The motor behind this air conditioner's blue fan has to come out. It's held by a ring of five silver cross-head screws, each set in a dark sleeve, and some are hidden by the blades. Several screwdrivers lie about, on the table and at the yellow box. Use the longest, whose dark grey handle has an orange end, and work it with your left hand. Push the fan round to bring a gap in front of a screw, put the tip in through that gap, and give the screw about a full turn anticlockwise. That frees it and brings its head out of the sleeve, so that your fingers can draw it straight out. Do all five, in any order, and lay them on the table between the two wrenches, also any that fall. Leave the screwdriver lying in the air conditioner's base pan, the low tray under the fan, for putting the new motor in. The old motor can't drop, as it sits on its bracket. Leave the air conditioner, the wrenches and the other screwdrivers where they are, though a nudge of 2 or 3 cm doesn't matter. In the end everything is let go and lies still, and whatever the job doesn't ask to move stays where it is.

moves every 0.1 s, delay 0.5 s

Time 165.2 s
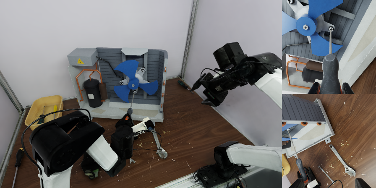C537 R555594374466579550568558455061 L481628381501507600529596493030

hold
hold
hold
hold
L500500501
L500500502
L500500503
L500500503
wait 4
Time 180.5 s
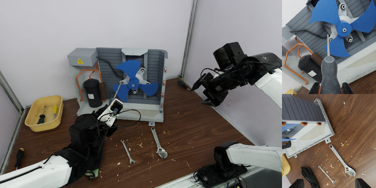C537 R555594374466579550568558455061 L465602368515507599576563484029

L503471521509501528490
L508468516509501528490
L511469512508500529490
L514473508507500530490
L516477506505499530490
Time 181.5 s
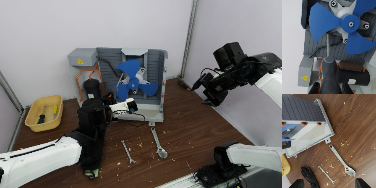C537 R555594374466579550568558455061 L468595378512505599516598493029

L500490506
L500491505
L500494503
L500495501
L501496501
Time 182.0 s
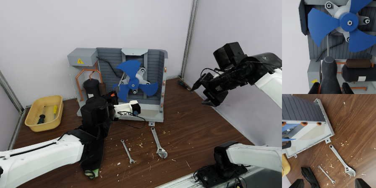C537 R555594374466579550568558455061 L469594378510506599500600494029

L501496500
L501497500
L501497500
L501497500
L501497500
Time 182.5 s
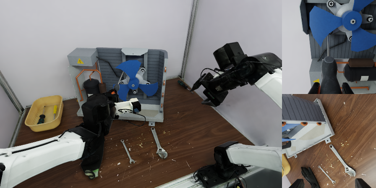C537 R555594374466579550568558455061 L469592379508505600500600495029

L500497500
L500498500
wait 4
L506495499502500508490
L513492498503500516490
L519490498503500524490
L521490498503500527490
L518492498503500529490
L515494498503500531490
L504504498502500523490
L494512498501500515490
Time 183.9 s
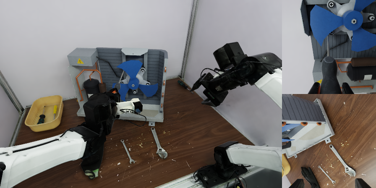C537 R555594374466579550568558455061 L471591379507504600492600496029

L488518499501500508490
L485524498499501506490
L487523498498501505490
L488521498497501504490
L489518497497501503490
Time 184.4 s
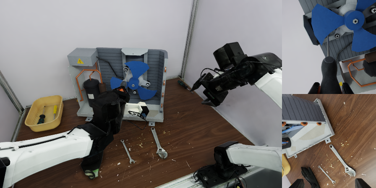C537 R555594374466579550568558455061 L477588379507502600463593500029

L490518497497501503490
L489518497497501503490
L489517496497501503490
L491516497497500503490
L493514497497500503490
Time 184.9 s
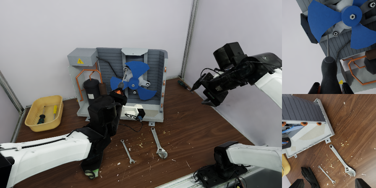C537 R555594374466579550568558455061 L474590379507500600460592503029

L495513498497500503490
L495514499497500503490
L495514500497500503490
L495514501497500503490
L496515501497500503490
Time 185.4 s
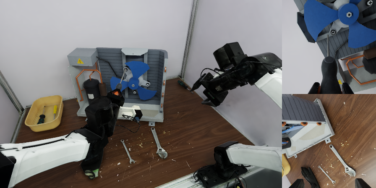C537 R555594374466579550568558455061 L471592380507500600460592503029

L497516501496500504490
L497517501496500504490
L497517501496500504490
L497517501496500504490
L496517501496500503490
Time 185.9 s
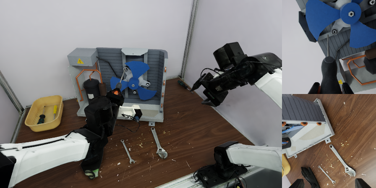C537 R555594374466579550568558455061 L471591380508499600461592504029

L497516501496500503490
L498514499496500503490
L499511499497500502490
L500507499
L500505500
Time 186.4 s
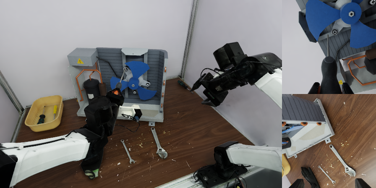C537 R555594374466579550568558455061 L471591380508499600460592504029

L500504500
L500504500
L500503500
L500502500
hold
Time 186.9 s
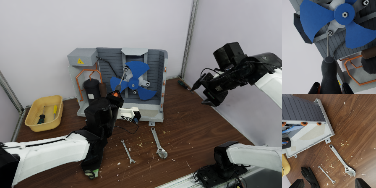C537 R555594374466579550568558455061 L470594380508501600459591502029

hold
hold
hold
L500499501
L500499502499499500490
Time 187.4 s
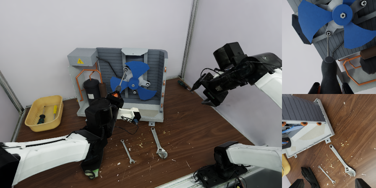C537 R555594374466579550568558455061 L470595380508502600458591501029

L500499502
L500498503
L500495504
L500493504
L500491504
L500489505502499498490
L500489505503499498490
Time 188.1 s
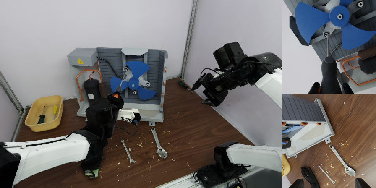C537 R555594374466579550568558455061 L470596381508504600457590500029

L500488505503499498490
L499486505503499498490
L499484505504499497490
L499483505504499497490
L500483505504499497490
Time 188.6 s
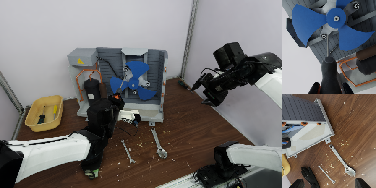C537 R555594374466579550568558455061 L471598381508506600456590498029

L500484505504499497490
L500490503503499498490
L499496502
L499498501
L499497501
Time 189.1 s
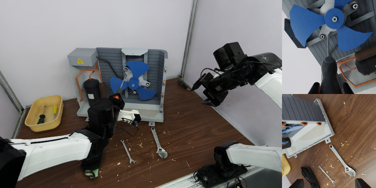C537 R555594374466579550568558455061 L471598382507506600456590498029

L499496501
L500496501
L500497501
L500498501
hold
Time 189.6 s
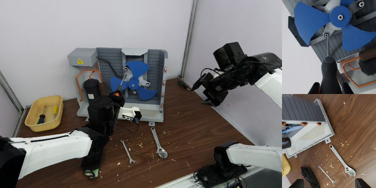C537 R555594374466579550568558455061 L471596383507504600457590499029

hold
L500499501
hold
hold
L500501501
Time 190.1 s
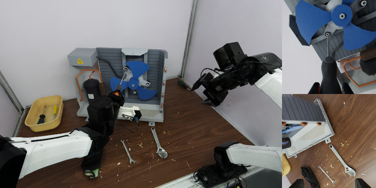C537 R555594374466579550568558455061 L471595383507503600458591500029

hold
hold
hold
L501500500
L501500501
hold
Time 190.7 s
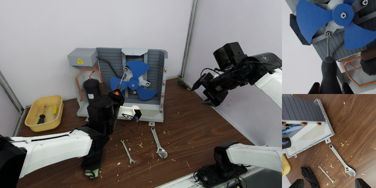C537 R555594374466579550568558455061 L471595383507503600458591500029

hold
hold
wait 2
L500500501
hold
hold
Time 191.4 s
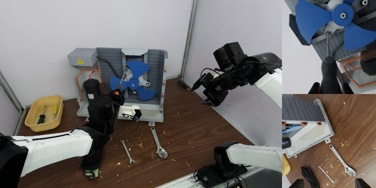C537 R555594374466579550568558455061 L471595384507503600458591500029

hold
hold
L500500501
L500500502
L500500503
L500500503
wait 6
L500500501497501477490
L500500501495501455490
L500500501493501436490
L500500501492501427490
L500499501492502422490
L500499501491502420490
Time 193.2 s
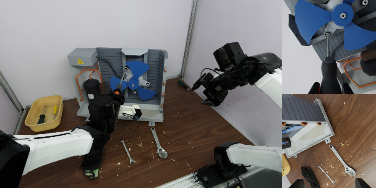C537 R555594374466579550568558455061 L471595384506503600459591500029

L499499501491502418490
L499499501491502418490
L500499501491502417490
L500499500492502417490
L499499499492502417490
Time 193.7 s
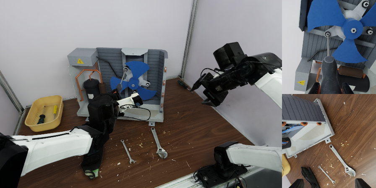C537 R555594374466579550568558455061 L471595384509505599533594493029

L499500499492502417490
L499501499492502417490
L499501498493501417490
L499501499493501418490
L498502499493501418490
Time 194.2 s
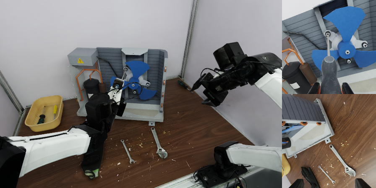C537 R555594374466579550568558455061 L471595385513505599593533486029

L498502499493501418490
L498502499493501418490
L499502499493501418490
L499502499493500418490
L499502497496500445490
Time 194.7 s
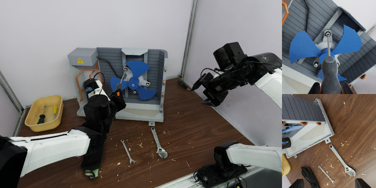C537 R555594374466579550568558455061 L471595384515501599571431489029

L499502495498500471490
L498503491500500489490
L497503487500500496490
L497502488
L497502486
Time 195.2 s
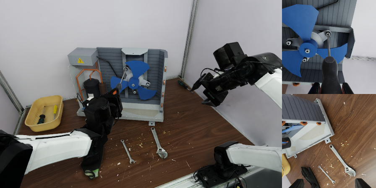C537 R555594374466579550568558455061 L471595384513497599491400498029

L497502483
L496502483
L496503484
L498506486
L499509488500500525490
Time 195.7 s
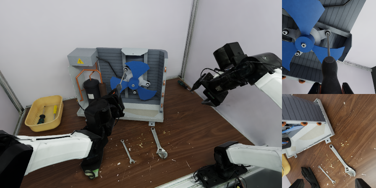C537 R555594374466579550568558455061 L471595383512496599466406500029

L500510490502500548490
L500510491504500567490
L500511491504500577490
L501512492504500583490
L501513493504500585490
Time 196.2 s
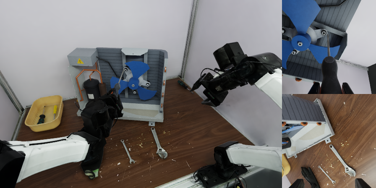C537 R555594374466579550568558455061 L470592381512494599466406498029

L500512494505500587490
L501510495505501587490
L501506495506501587490
L501503495507501587490
L500501495507501587490
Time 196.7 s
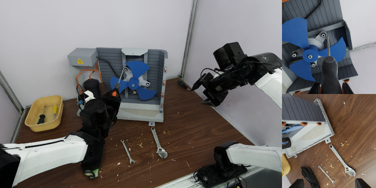C537 R555594374466579550568558455061 L470592380514495599537408490029

L500501495507501586490
L500501495507500586490
L499501495507500586490
L498501495507499586490
L499501495507500586490
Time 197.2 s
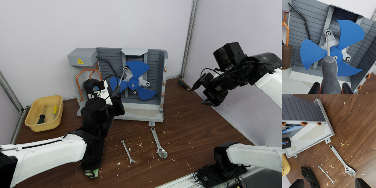C537 R555594374466579550568558455061 L470595381515502599597482485029

L499501495505500563490
L500502496502500541490
L500502496501499522490
L501502497500499513490
L501502496499500508490
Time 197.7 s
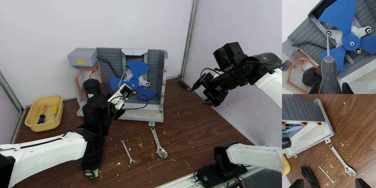C537 R555594374466579550568558455061 L470594381512505599568573488029

L501502497499500505490
L502503497499500504490
L502503496499500504490
L501503497499500503490
L500503497
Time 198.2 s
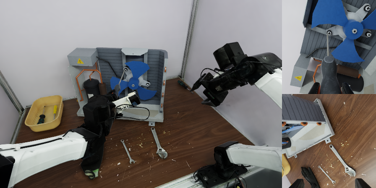C537 R555594374466579550568558455061 L469594381510505599533594492029

L499503498
L499502498
L499501498
L499500498
hold
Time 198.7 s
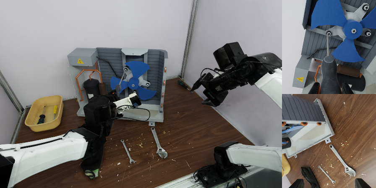C537 R555594374466579550568558455061 L470594381510505599529595492029

hold
hold
L500503499
L500503499
L500503500
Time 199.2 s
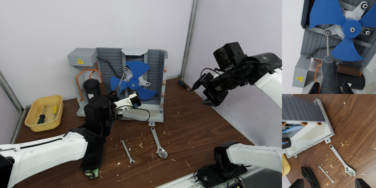C537 R555594374466579550568558455061 L470595381509506599528596492029

L500503500
L500502500
hold
hold
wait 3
L501501501499499500490
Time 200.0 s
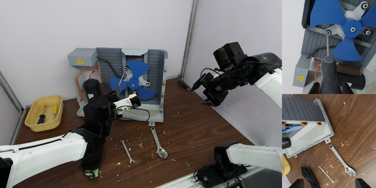C537 R555594374466579550568558455061 L470595380509506599528596492029

L501501502
L501501502
L500501504
L500501504
L501501505
L501501505
L501501506
L501500506
L501499506
L500498506
L500497507
L501497507
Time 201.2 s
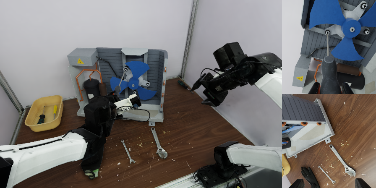C537 R555594374466579550568558455061 L470595380509506599528596492029

L501497507
L502496506
L501495506
L502495506
L501495507
L502495506
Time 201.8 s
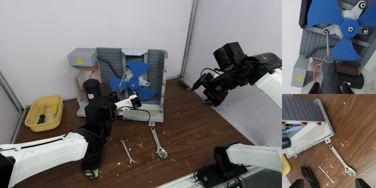C537 R555594374466579550568558455061 L470596380509507599528596491029

L501495504
L500497502
hold
hold
hold
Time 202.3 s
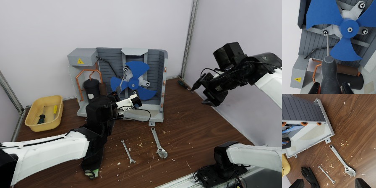C537 R555594374466579550568558455061 L471596382509507599528596491029

hold
hold
hold
L500500501
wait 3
L500500501
hold
hold
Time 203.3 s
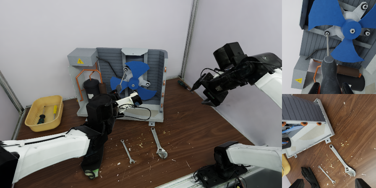C537 R555594374466579550568558455061 L471595382509506599529595491029

hold
hold
hold
hold
L500499501
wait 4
L500500501
L500500502
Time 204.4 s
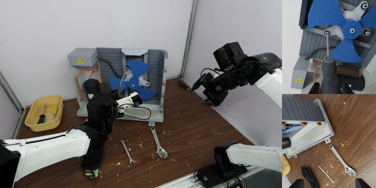C537 R555594374466579550568558455061 L471595383509507599528595491029

L500499502
L500499503
L500500502
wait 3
L500501501498500476490
L500501501496500453490
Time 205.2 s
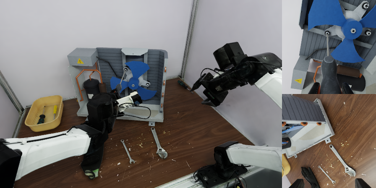C537 R555594374466579550568558455061 L471595384508507599529595491029

L500501500494500435490
L501501499493500425490
L500501499492501420490
L499501499492501417490
L499501499493501416490
L499501499493501415490
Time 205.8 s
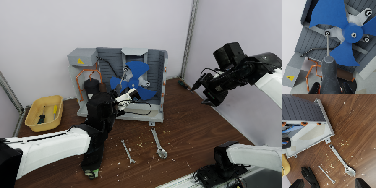C537 R555594374466579550568558455061 L471595384510507599550586489029

L499501499493501415490
L499501499493501415490
L499501499493501415490
L499501499493501416490
L499501499493501416490
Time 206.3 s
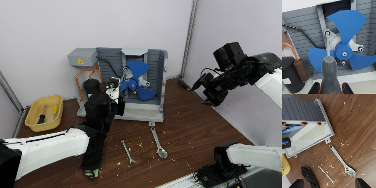C537 R555594374466579550568558455061 L471595384515505599599508485029

L498501499493501416490
L499501499493500416490
L499502499493500416490
L499502497496500443490
L498502496498500470490
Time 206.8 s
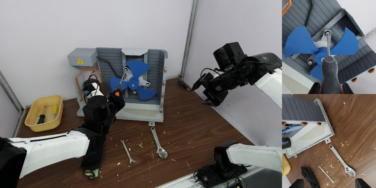C537 R555594374466579550568558455061 L471595384516500599558419490029

L498502492500500488490
L498502489500500495490
L499502488
L498501485
L497501484
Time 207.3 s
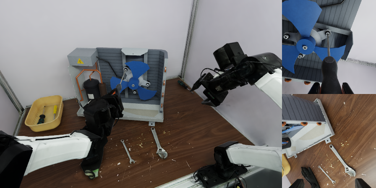C537 R555594374466579550568558455061 L471595383513496599476403499029

L497501484
L498503485
L499505486
L499507488
L499506489
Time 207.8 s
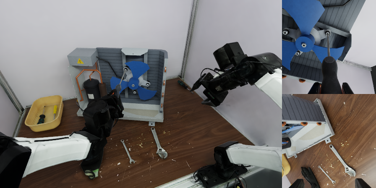C537 R555594374466579550568558455061 L470595382513495599466406500029

L499506491
L500507491
L500508492
L500508492498501502490
L500506494
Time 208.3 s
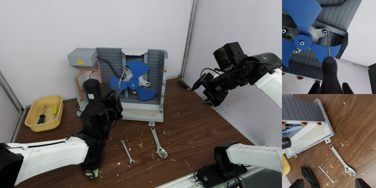C537 R555594374466579550568558455061 L470593380513494599465406499029

L500503496
L501503498
L500504499
L500503500
hold
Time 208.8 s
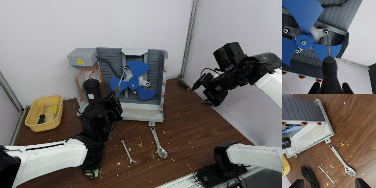C537 R555594374466579550568558455061 L470594378513494599465406499029

hold
hold
hold
hold
L500499501503500523490
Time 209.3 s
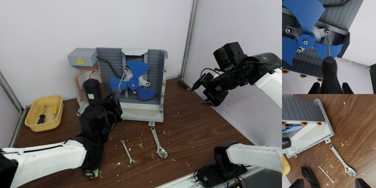C537 R555594374466579550568558455061 L470595377513495599466406500029

L500499501505500545490
L500499501507500563490
L501499501508501573490
L501498503508501578490
L501498504508501580490
L502497504508501581490
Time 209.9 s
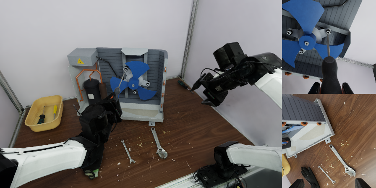C537 R555594374466579550568558455061 L470595377513496599476403499029

L502493505509502581490
L501489505510502581490
L501488505511502581490
L500488505511502581490
L500489505510501581490
